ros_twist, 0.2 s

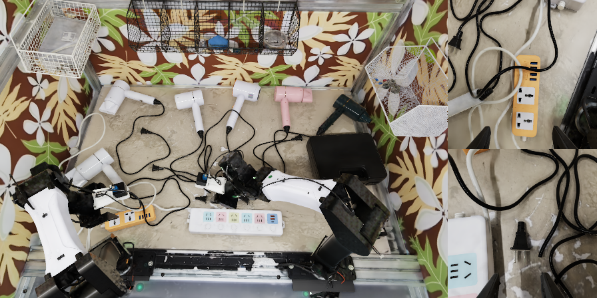R 205 25 61, 9 59 -80, 99 -15 0, 40. L 131 316 144, 22 -37 -90, -94 -34 -9, 60. Camera -119 -17 898, 52 2 -86, 2 -100 -1

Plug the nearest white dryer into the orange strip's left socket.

right_twist: {linear: {x: -0.005, y: 0.024, z: -0.052}, angular: {x: -0.05, y: 0.03, z: 0.01}}
right_gripper: {position: 0.041}
left_twist: {linear: {x: 0.000, y: 0.000, z: 0.000}, angular: {x: 0.00, y: 0.00, z: 0.00}}
left_gripper: {position: 0.061}
